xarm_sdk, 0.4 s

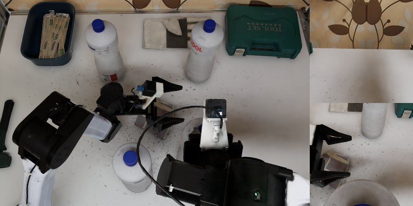R 179 -100 289, 78 1 -63, 1 -100 0, 30. L 314 -60 132, 1 -100 4, -100 -1 2, 90. Camera -1 -2 854, 40 1 -92, 0 -100 -1
right.set_servo_cartesian([179.3, -99.5, 288.6, -179.9, -51.0, 0.6])
right.set_gripper_position(280)
left.set_servo_cartesian([313.5, -60.0, 131.9, 26.9, -87.7, 63.7])
left.set_gripper_position(850)

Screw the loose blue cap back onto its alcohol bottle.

right.set_servo_cartesian([160.8, -86.6, 288.8, -181.4, -51.2, 0.8])
right.set_gripper_position(127)
left.set_servo_cartesian([313.5, -59.9, 131.6, 26.7, -87.7, 63.8])
